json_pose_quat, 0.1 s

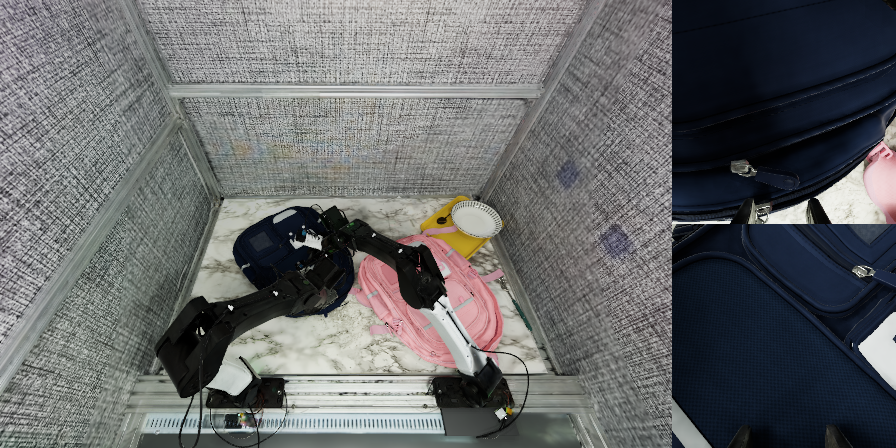R 410 155 51, 2 69 -73, 100 -5 -1, 39. L 245 105 75, 37 -13 -92, 43 -85 30, 28. Camera -127 65 886, 64 0 -77, 0 -100 0
{"right": {"position": [0.410, 0.155, 0.051], "rotation": [0.259, -0.676, -0.638, -0.263], "gripper": 0.039}, "left": {"position": [0.245, 0.105, 0.075], "rotation": [0.115, 0.948, 0.246, 0.167], "gripper": 0.028}}

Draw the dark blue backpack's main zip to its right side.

{"right": {"position": [0.398, 0.125, 0.073], "rotation": [0.254, -0.720, -0.594, -0.254], "gripper": 0.028}, "left": {"position": [0.231, 0.127, 0.075], "rotation": [0.107, 0.970, 0.169, 0.141], "gripper": 0.069}}
